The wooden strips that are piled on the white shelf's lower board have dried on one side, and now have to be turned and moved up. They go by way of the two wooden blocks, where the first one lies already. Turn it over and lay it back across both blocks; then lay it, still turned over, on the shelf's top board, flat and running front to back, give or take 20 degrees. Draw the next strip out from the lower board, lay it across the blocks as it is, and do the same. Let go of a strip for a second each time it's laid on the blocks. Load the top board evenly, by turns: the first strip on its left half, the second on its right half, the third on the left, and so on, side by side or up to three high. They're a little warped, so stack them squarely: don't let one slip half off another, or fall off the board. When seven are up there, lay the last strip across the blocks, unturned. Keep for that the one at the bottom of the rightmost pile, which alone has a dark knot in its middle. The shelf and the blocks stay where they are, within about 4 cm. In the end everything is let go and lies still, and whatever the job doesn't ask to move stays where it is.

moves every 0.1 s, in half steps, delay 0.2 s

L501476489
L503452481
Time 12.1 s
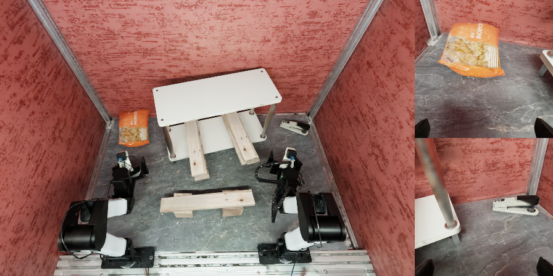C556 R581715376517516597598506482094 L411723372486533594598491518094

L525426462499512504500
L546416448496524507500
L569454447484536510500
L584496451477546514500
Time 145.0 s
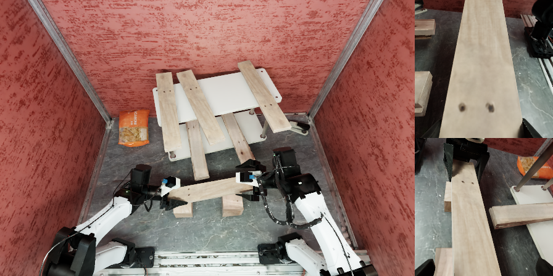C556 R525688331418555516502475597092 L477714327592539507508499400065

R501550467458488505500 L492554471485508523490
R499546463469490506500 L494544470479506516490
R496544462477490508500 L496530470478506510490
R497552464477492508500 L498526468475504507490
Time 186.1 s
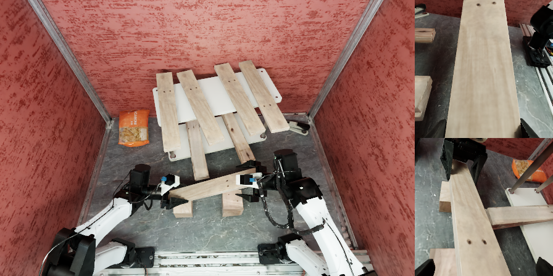C556 R524686330418553522504466594092 L478711327594533507511490401061

R502560468445484504500 L484578471492512533490
R500542467458486505500 L489568468479508524490
R498538468469488508500 L491560465474506519490
R497534466478490510500 L494544462473506513490
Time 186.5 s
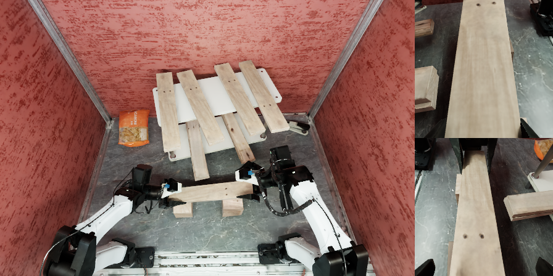C556 R526697331419559505500491600092 L475719328588548509505509401061

R496542468478492510500 L496538462472504510490
R496544470479494508500 L498534461469504508490
R495536474482494509500 L498530461469504506490
R494524477484494510500 L498528461468504504490
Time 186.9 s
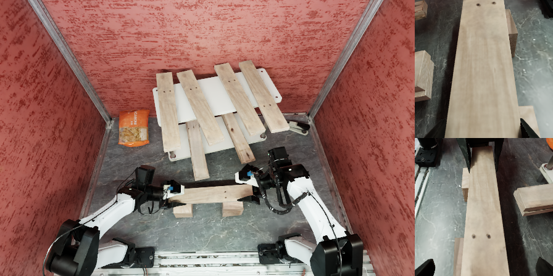C556 R526702329419559501498496600092 L475723329584553510505511401061

R494520477484494510500 L498522459469504502490
R496520476484494510500 L499518459469504500490
R495522474484494510500 L499514459469504500490
R495524474484496508500 L499514457468504498490
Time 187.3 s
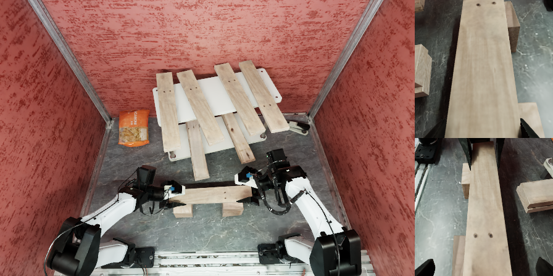C556 R526705330419559501498495600092 L474725329583555510505511401061

R495522472484496508500 L499514459468504498490
R495516472484496508500 L499514459470504497490
R495510472484496508500 L500510463472504497490
R495508472484496508500 L502504468479504497490
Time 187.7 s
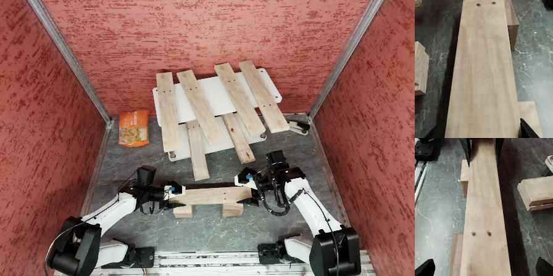C556 R526708330419559501498495600092 L474726328582556508504507400061

R495506472484494508500 L502500475483502498490
R494506470482494509500 L502500483489502499533
R494506470482496509500 L500498492496500499533
R497506472483496507500 L498502499499498502522
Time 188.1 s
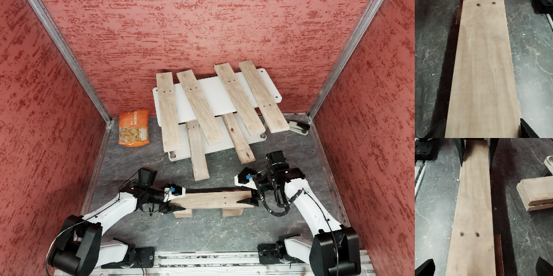C556 R526708330419559501498494600092 L475726324583555502503499400066

R498504478487496506500 L491514498500496506500
R499500488493498504500 L490516501500496508500
R500500494 L492516500500496508500
L492516500500496508500
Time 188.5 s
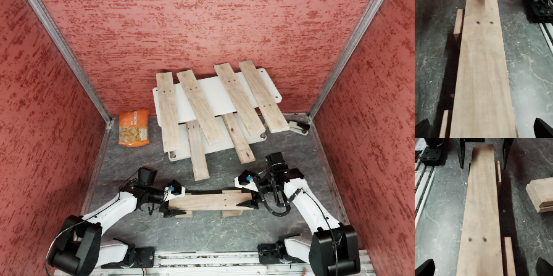C556 R525709327417556496496501600092 L476724324585552500501498400093

L492516500500496508500
L491514498500498506500
L493512498
L497508497
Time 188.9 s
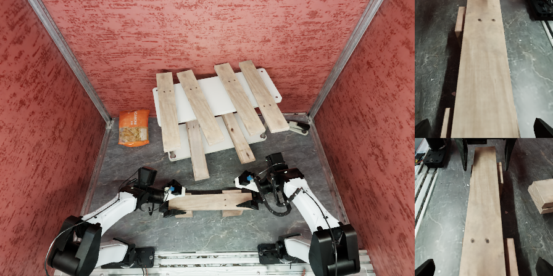C556 R525708327417555495496502600092 L475725324584554501503498400093

L499506498
hold
hold
hold
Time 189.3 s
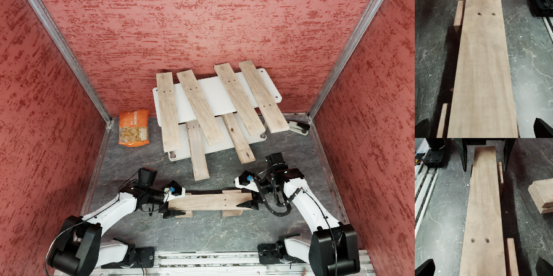C556 R525709326417555495496502600092 L475726324583555501503498400093

R493522498 L500478500
R486546493499502498500 L500456500
R478570494502504499500 L487438512503490497500
R471576499504506499500 L474428526507478494500
R474558511508506500500 L470444527504476493500
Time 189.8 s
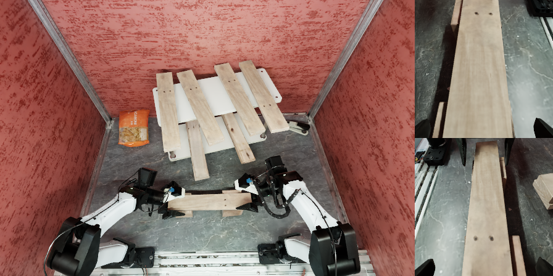C556 R524715323417555493496506600092 L474723323583555501503497400093

R476546525512506499500 L457460534502468491500
R477546531514506498500 L450472538501462489500
R482538525509506496500 L439472543503454489500
R490522523509506496500 L439472543505452486500
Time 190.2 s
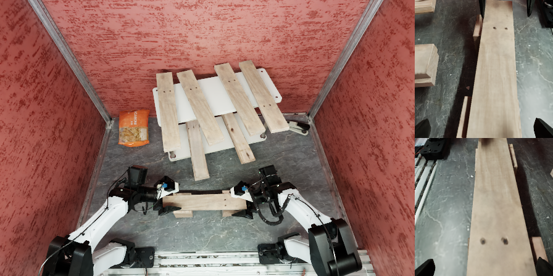C556 R521725322416554494497506600092 L467716328584552516519501402093

R494506522509504496500 L439468549509452485500
R496504518507504496500 L438470554509452485500
R497506513505502495500 L434468555511450487500
R497506513505502495500 L434466557511450487500
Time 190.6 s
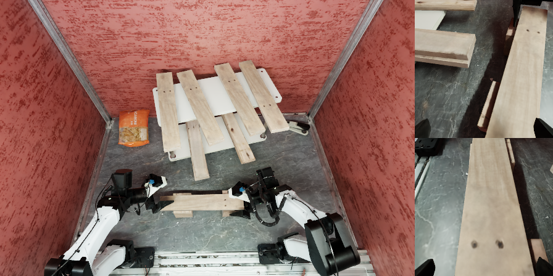C556 R520727323416554496498504600092 L457714333580547538542501409093

R499506511 L432464557513450486500
R498502509 L430462558513450486500
R498498507502502499460 L429462558513448488500
R499498504502500499460 L427460559515448488500
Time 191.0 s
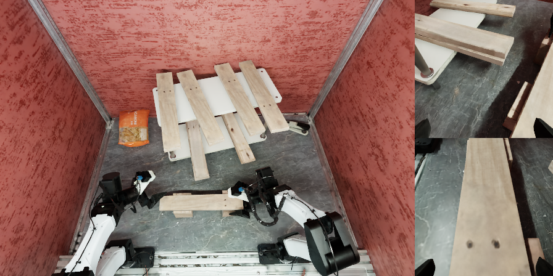C556 R520728324417556498499502600092 L447711340570542558564501423093

R499472502500500508474 L425458559517446487500
R498448501500500516482 L423456560517446487500
R499418498500500523482 L429454554518450489500
R497392495502500531482 L437452550518456491500
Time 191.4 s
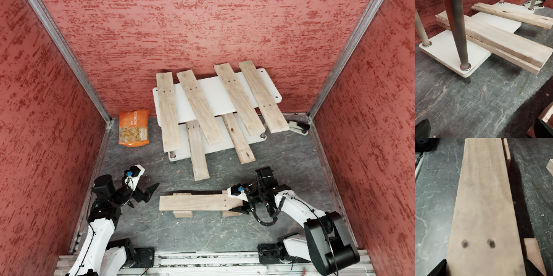C556 R520728324417556498499503600065 L437710347555537575581498441093

R493374496503498536490 L443456542517460493500
R490366484502496539490 L451460536515468496500
R491366473498494538490 L458466530515474496500
R494364469497494536490 L463468526514478496500
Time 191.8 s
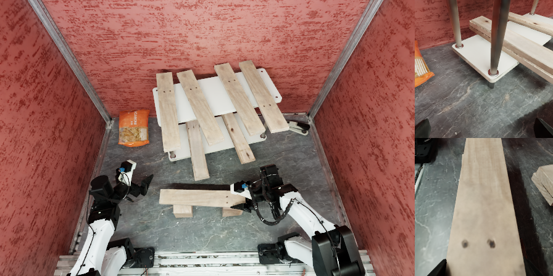C556 R521717326415552503504500600065 L430707352542533584590497456093

R494388470498494532490 L471472522512482497500
R496390468498494532490 L478472518512488499500
R497388466497494530490 L483472515512490499500
R498372468500494531490 L485474512513492501500
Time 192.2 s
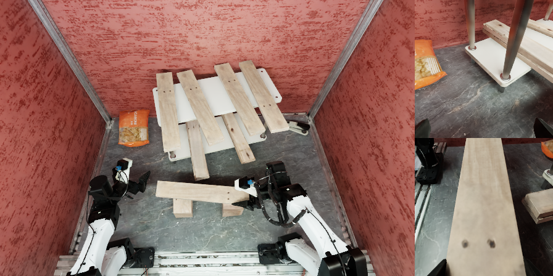C556 R522704323411545506506500600065 L427706353537532587593496462093

R495384472502492531490 L487474512513494501500
R496386468502492531490 L489474511513494501500
R499386465499494529490 L490478509511496501500
R500372463502494531490 L493484506506496500500
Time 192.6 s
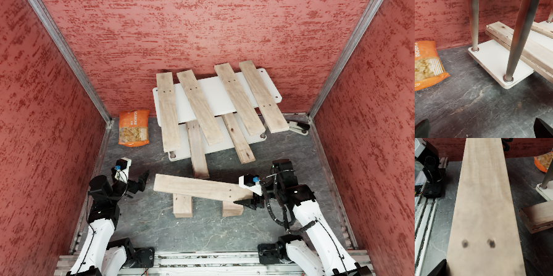C556 R522693322409540508509501600065 L426705354535530589593497464093

R500386467503492528490 L497490503
R499388463503492528490 L499494502
R500390463501492529490 L501496502
R502376462503494528490 L502496501
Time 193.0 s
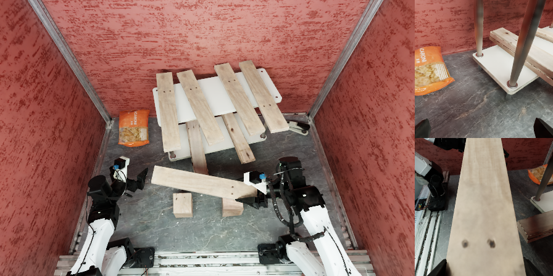C556 R523681320407535511512501599065 L425703355533528590594498466093

R499390465505492528490
R498388468507494525490
R496388470504496524490
R498374476506500523490
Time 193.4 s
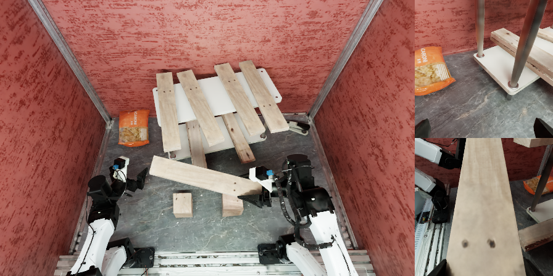C556 R524670318406530514515503599065 L425703355533528590594498466093

R498392476510498522490
R494394485509504520490
R491392496509510518490
R490374509512516515490
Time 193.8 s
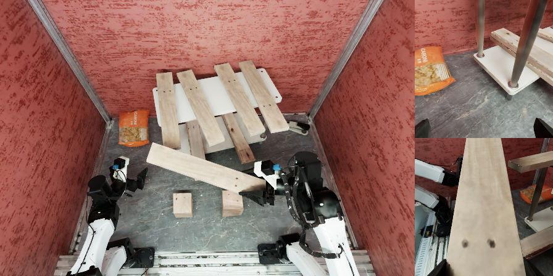C556 R524657317405524518520507598065 L425703355533528590594498466093

R492392508516514512490
R489402528515522509490
R484416548510532506490
R483420554511532503490
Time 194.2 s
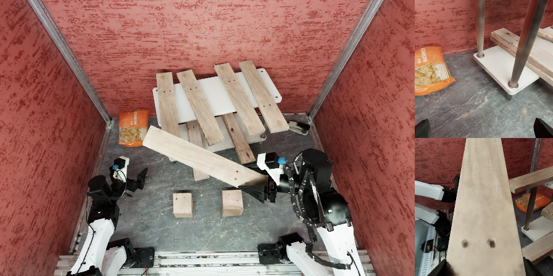C556 R522645318405520524527509596065 L425703355533528590594498466093

R483422569513540503490
R482424581515548502490
R488428565518540504490
R490430571519544503490 L519504493498496501500
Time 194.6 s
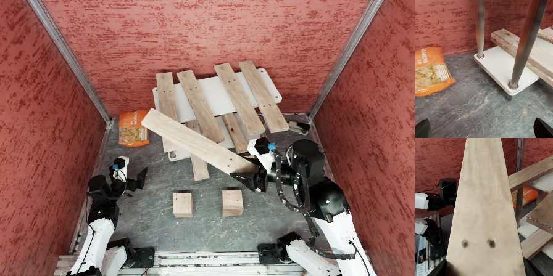C556 R517642327411529536541514590065 L425703355533527590594499466093

R490432579519546501490 L536506486494492500500
R489432569521540503490 L537508484494490500500
R490434573520540505490 L540522481487480499500
R495434574520542505490 L548538479481472499500
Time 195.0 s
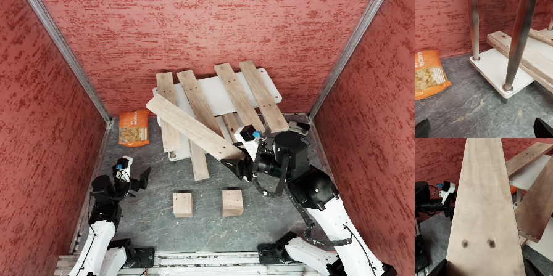C556 R512643337421537549556512582065 L432700354534526590593500464093

R490428573522540506490 L556544477479468499500
R487424576523540508490 L549546481477462500500
R489424575523540508490 L536544488478454502500
R489422577521540509490 L536534495480450503500
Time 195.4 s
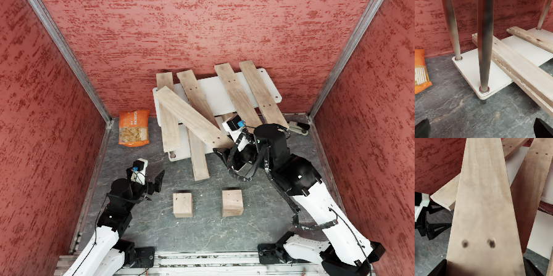C556 R508646347434545560570508571065 L447702350532531590594498467093

R496416557524530512490 L511520503488456503500
R496418557524530512490 L509512510490456503500
R495418559521532511490 L516512512492456502500
R485418570521536511490 L549508512490460503500
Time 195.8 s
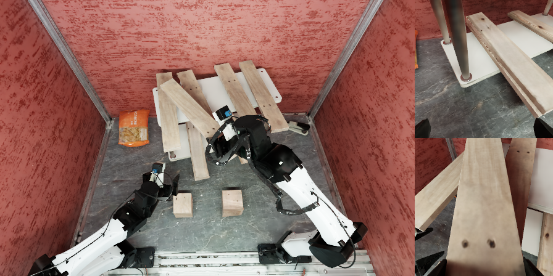C556 R505648356446551567580504560065 L455707349518541589598498481093

R492422556522528513490 L529510507492468502500
R496432555520530511490 L518516514492466502500
R496434557519532509490 L521516523492464502500
R487428570519536509490 L546522531487464506500
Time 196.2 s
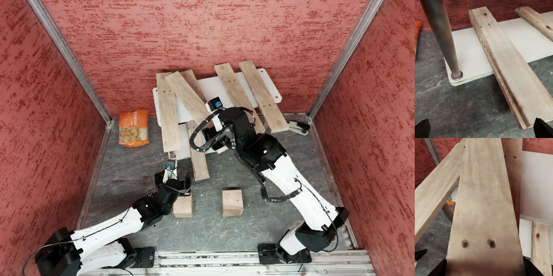C556 R501648364457554572586501551065 L466706350508545589600497492093

R494432555520530511490 L529524517489474507500
R503456543515524509490 L522522519490474509500
R513476532510520508490 L519524524490472511500
R507482533508516508490 L539526537487472512500
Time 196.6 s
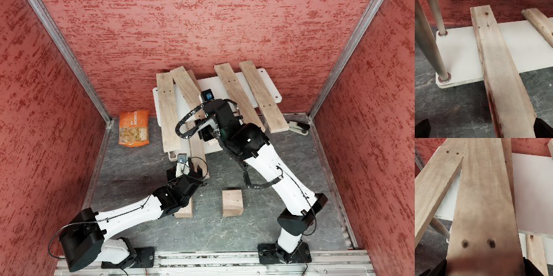C556 R497649372466556576591498542065 L476707355500548588600495502093

R504470532511514511490 L520530522489476511500
R506480531510512508490 L503534520489480513500
R507486525508510506490 L491534521491482515500
R507490525507510504490 L497532530491484515500
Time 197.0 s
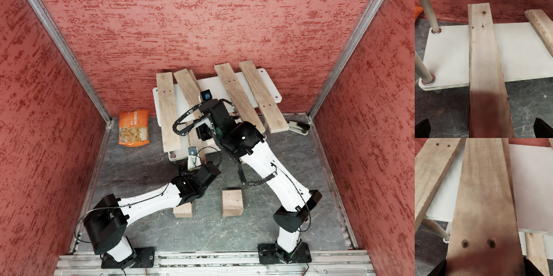C556 R497652374470558575592499538065 L485708362492553585599494513093

R507496525505508505490 L495532528493486514500
R507500525505508503490 L486528524493486514500
R507500525504508501490 L479526514493488514500
R509498525504508501490 L474524513496490516500
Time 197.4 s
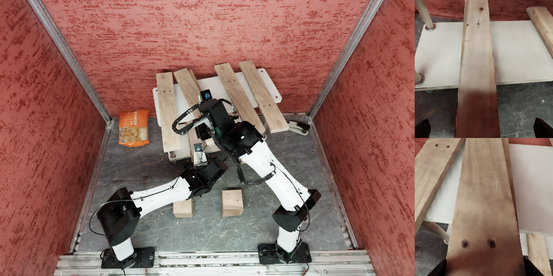C556 R496652374470558575593500538065 L490710367489554583598495517093

R509498525504508501490 L472526512496492516500
R510496522504508501490 L471528516496494516500
R511494520506506500490 L474526517495494514500
R511494520506506500490 L478524518497496513500
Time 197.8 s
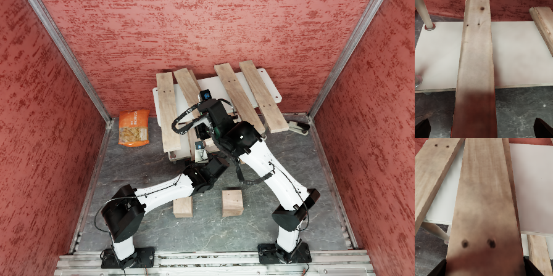C556 R496653375470558575593500537065 L490711369487555583598495519093

R511494520506506500490 L484522517497496511500
R510494516504506501490 L484522510497498511500
R507494511504504501490 L485520506497498511500
R503492505 L484520502497498511500
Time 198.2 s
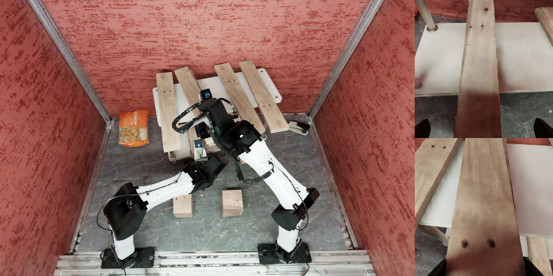C556 R497653376470558576593500536065 L489712371485555582598496520093

R503492503 L484520502497498511500
R502490501 L484520502497498511500
R502490501 L484520500495498512500
R502490499 L485520500497498511500
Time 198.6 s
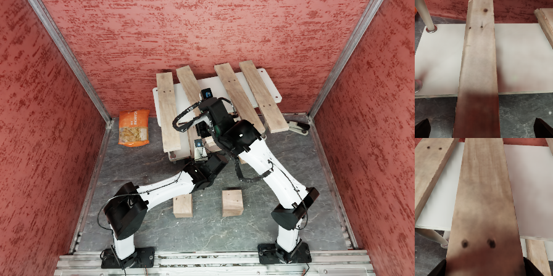C556 R497653377472558576594500535065 L489712372485555582598496520093

R500490500 L487514499496498509500
R499492498 L489508497498498507500
R497492497 L489504497500498506500
R497492497 L491502498
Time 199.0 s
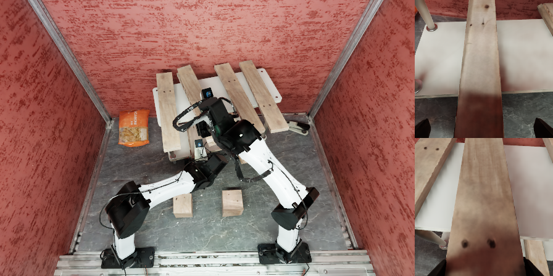C556 R498653378472558577594499534065 L488714372484556582598499520093

R498492499 L493502498
R497492497502500501521 L495504497
R498492499502500501521 L497504497
R497494497502498501517 L497504497
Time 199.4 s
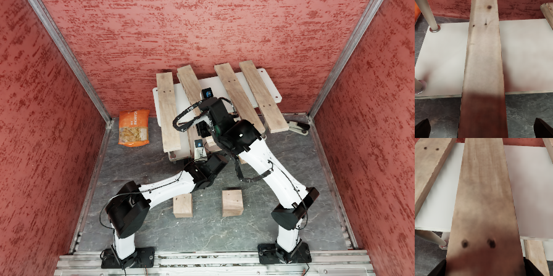C556 R498653378473557577594499534069 L487714372482555582598501521093

R497502490 L498504499
R499506490 L499504498
R499506490496496499500
R501506489
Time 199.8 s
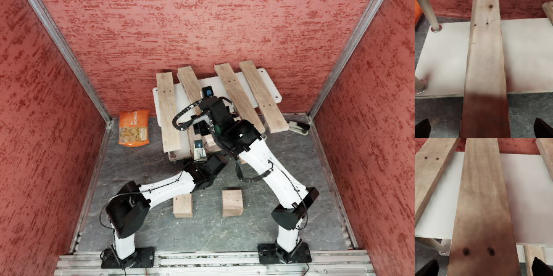C556 R497651379473555579594500533085 L487714372482555582598502521093

R499506490496498499500
R500506492
R499508496
R499506498
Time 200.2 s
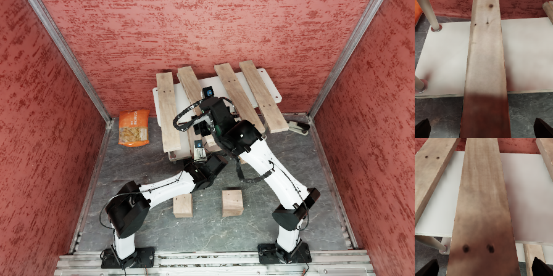C556 R498651378472555579594500533085 L487715372481555581598502521093

hold
hold
hold
hold
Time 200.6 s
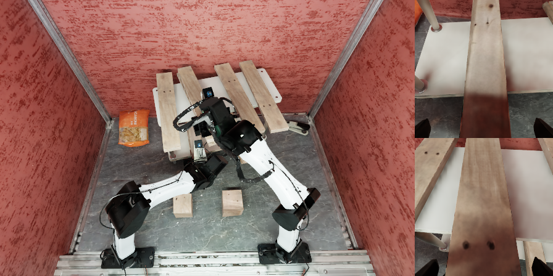C556 R498652378472556578594499534085 L487715372481555581598502521093

hold
hold
R501488496502500501507 L500522516
R505478486505500503507 L499546533500502500500
R516466475509500504500 L497568542
